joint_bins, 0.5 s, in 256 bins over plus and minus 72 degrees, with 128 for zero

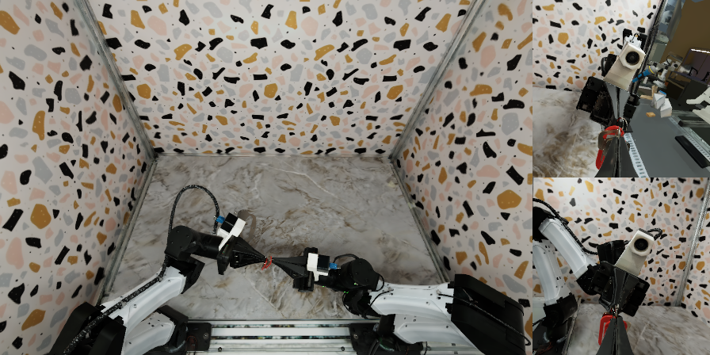R joints 60 70 16 73 -20 -4, 120 20 275, 15 94 29, 96 -21 17, 2. L joints -26 62 21 61 79 -37, 127 63 277, -26 -96 7, -92 27 29, 2. Camera -121 57 875, 64 -1 -76, 0 -100 2

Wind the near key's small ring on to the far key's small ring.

129 129 128 127 130 128 0 128 129 128 129 129 127 0
